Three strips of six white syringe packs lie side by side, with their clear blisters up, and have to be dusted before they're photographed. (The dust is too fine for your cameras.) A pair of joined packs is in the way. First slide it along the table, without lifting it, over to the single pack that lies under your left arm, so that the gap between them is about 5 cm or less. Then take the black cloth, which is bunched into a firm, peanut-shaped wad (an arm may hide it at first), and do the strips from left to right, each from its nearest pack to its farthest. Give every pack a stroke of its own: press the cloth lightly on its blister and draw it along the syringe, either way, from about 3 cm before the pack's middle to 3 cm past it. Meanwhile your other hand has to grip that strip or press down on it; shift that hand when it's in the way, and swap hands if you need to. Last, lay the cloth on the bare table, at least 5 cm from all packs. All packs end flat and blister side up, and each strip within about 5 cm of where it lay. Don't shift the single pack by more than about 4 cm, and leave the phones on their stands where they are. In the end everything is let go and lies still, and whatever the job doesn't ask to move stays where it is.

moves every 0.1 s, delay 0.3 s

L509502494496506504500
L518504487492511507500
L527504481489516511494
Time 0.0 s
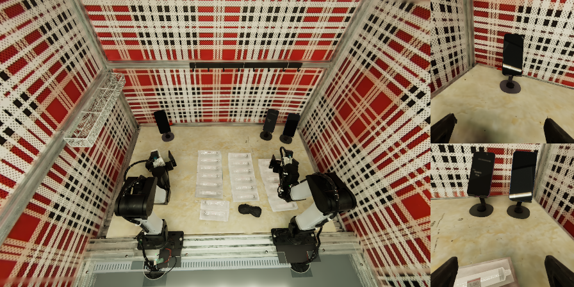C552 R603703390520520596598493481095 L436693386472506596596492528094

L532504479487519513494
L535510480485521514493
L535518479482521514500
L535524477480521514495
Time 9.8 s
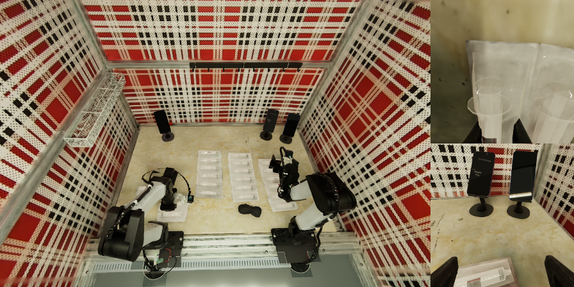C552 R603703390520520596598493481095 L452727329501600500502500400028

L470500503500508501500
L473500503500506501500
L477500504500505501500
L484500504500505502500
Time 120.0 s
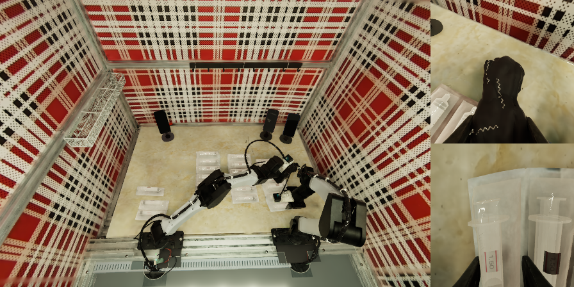C552 R599727331476597496491501600045 L606713371578551536545493411052

hold
hold
hold
R500500500500500500480 L500508501
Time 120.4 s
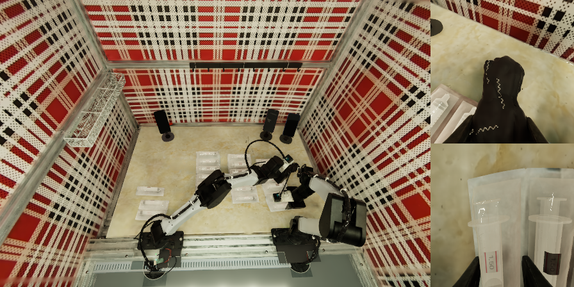C552 R599727331476597496491502600045 L606713372578551536545493411052

R500500500500500500480 L500517501
R500500500500500500489 L499520501
R500500500500500500495 L498521502
R500500500500500500495 L484513501
R499500500500500500495 L470506500
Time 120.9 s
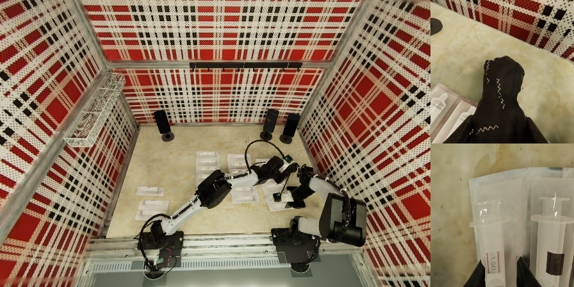C552 R599727331476597496491502600031 L606715372578552536545493411052

R499500500500500500505 L456504497
L447503497498500503500
L449503500499500504500
L450504501499500503500
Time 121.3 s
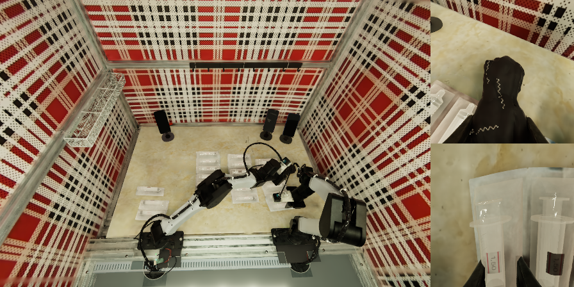C552 R599727331476597496490502599031 L602716370580548537545493411052

L450505499
L453506497500502503500
L469492505501499502500
L484479513502497501500
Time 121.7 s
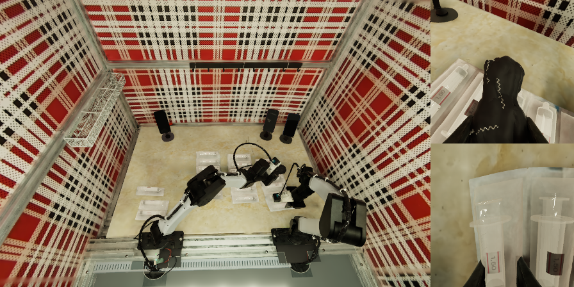C552 R599727331476597496490502599031 L588716370579549537547491412052

L492475513502496500500
L504474521502494499500
L515474530503491497500
L525476537504489495500
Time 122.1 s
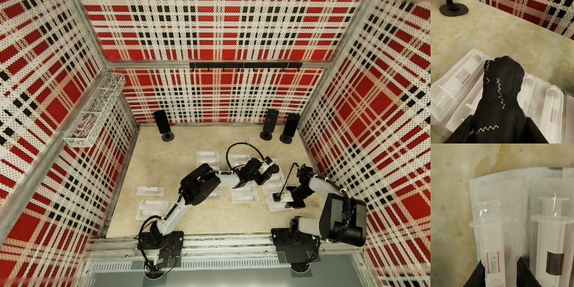C552 R599727331476597496491502600031 L582716371577551538548492413052

L518493530502490498500
L519516518499493502500
L524524511497496504500
L534520511498497503500
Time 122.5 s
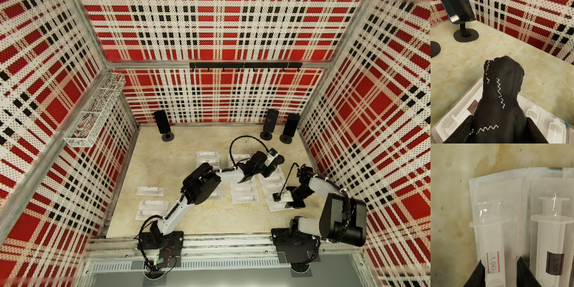C552 R599727331476597496491502600031 L590704381578542547555493417052

L525512504499499502500
L522518497
L521527495498500503500
L518525498
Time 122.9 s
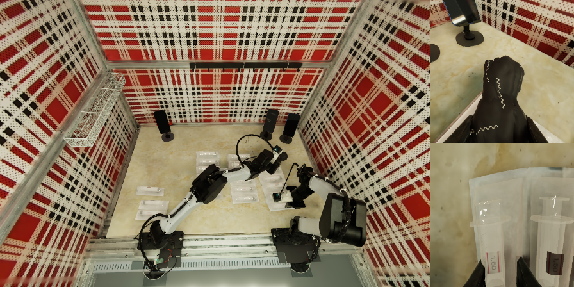C552 R599727331476597496491502600031 L599710387575543550558493419052

L509524497498499503500
L500518497498499503500
L498509499
L497510499
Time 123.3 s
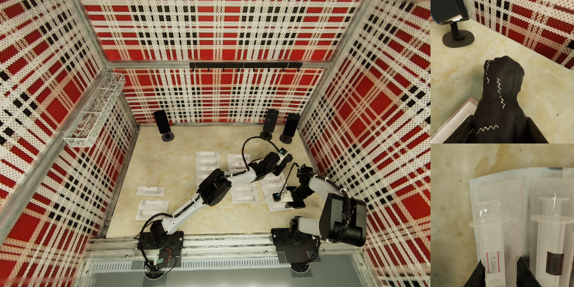C552 R599727331476597496491502600031 L605716385575545549558493419052

L483508499
L469506498
L455503497
L449502497499500504500
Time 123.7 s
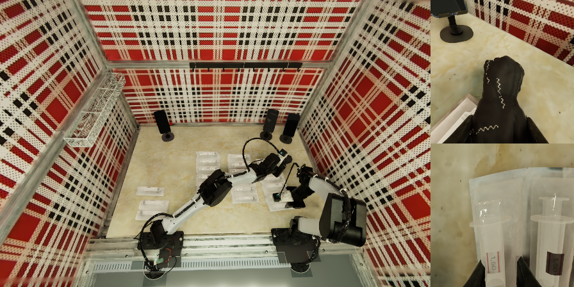C552 R599727331476597496491502600031 L605716385575544550558493419052

L451502501499500503500
L450503502
L450504500
L453505498500501503500
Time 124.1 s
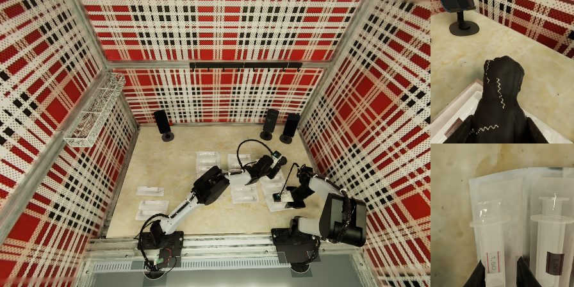C552 R599727331476597496490502599031 L593715383575544550559492419052

L469491506502502501500
L485477513504502499500
L493473513504502499500
L507473520506503496500
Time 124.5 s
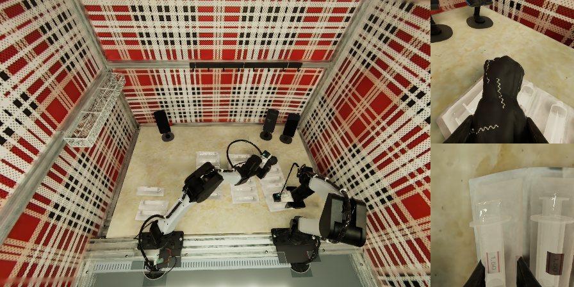C552 R599727331476597496490502599031 L581715383574544550559491420052

L520472527507503493500
L530476532508504491500
L522494524506504495500
L523512514502503499500
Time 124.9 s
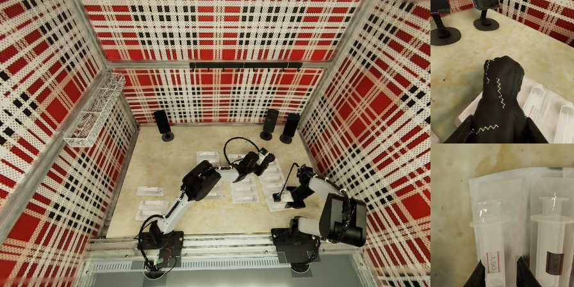C552 R599727331476597496491502600031 L582709389576540552559492420052

L529517508501503502500
L539512507501503501500
L537517503
L535528496
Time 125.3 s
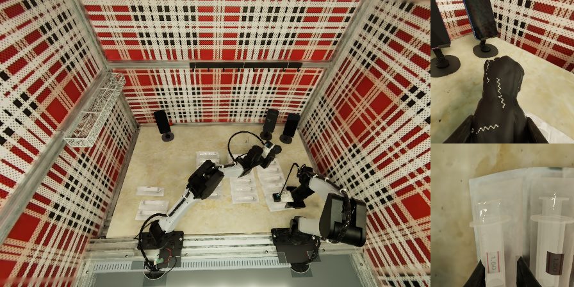C552 R599727331476597496491502600031 L591708398578533553558492419052

L523530492499501504500
L510528494498501504500
L500520497498500504500
L497509501
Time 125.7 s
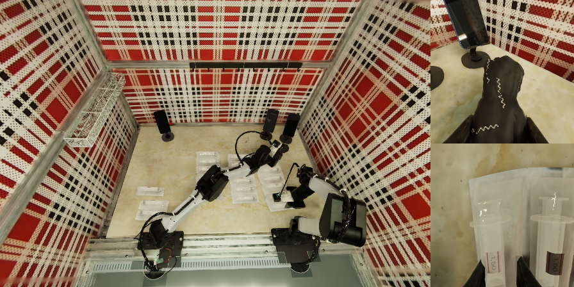C552 R599727331476597496491502600031 L604712399580530552556493417052

L496510501
L482508501
L468506500
L456504497499500503500
L448503500498500504500
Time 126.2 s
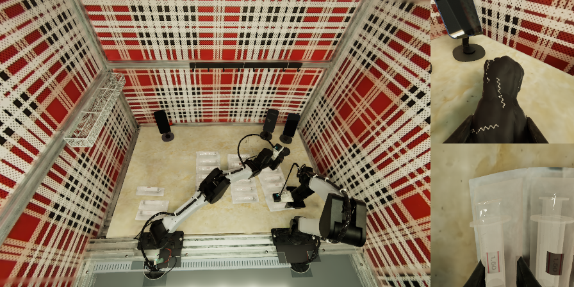C552 R599727331476597496491502600031 L604715398580530551556493417052

L450501504
L448501506
L450502505
L454503503
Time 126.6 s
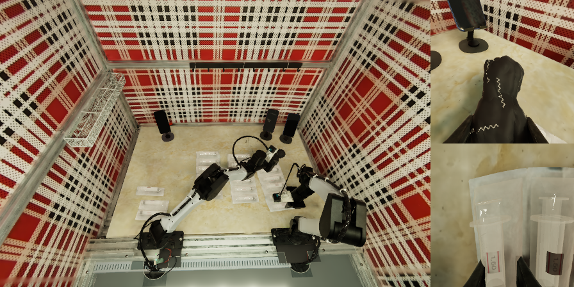C552 R599727331476597496490502600031 L593715394581532550555492417052

L465503503
L476496502501500503500
L483491501501500503500
L487486499501500503500
